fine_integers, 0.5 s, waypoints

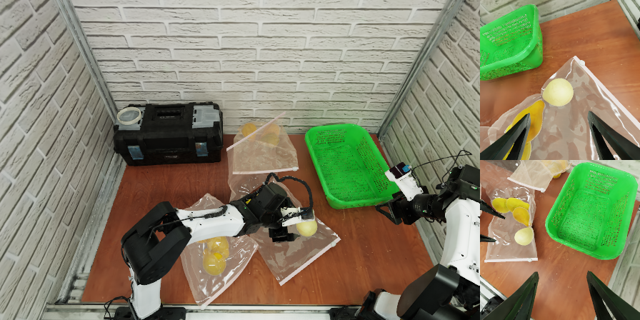R 269 -373 214, 54 33 -78, 52 -86 -1, 70. L 262 -118 104, 22 -72 -66, -96 -4 -28, 81. Camera -126 51 887, 63 0 -77, 1 -100 0
26919,-37313,21393,-26948,-7497,-9562,7031,26182,-11808,10447,17464,-18866,10579,8147

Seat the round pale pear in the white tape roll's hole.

26918,-37313,21400,-26939,-7465,-9571,7000,26483,-13585,8335,21520,-13833,11935,8230
